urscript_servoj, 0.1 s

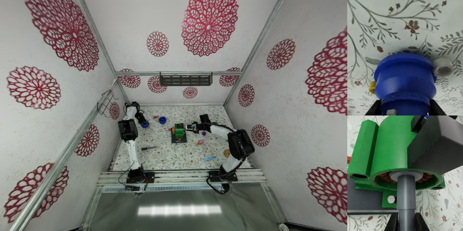R joints 17 100 59 -13 -42 -71, 357 -73 106, 24 77 -59, 91 4 42, 18. L joints 10 135 119 -69 14 -111, 479 349 61, 13 -23 -97, 86 50 0, 52. Camera -137 65 878, 65 -1 -76, -2 -100 0
servoj([0.2993, 1.7436, 1.0316, -0.2229, -0.7401, -1.2381]) # right
rq_move(206) # right
servoj([0.1819, 2.3642, 2.0803, -1.2055, 0.2457, -1.9435]) # left
rq_move(113) # left

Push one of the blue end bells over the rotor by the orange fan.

rq_move(255) # right
servoj([0.1830, 2.3759, 2.0972, -1.2206, 0.2443, -1.9423]) # left
rq_move(226) # left
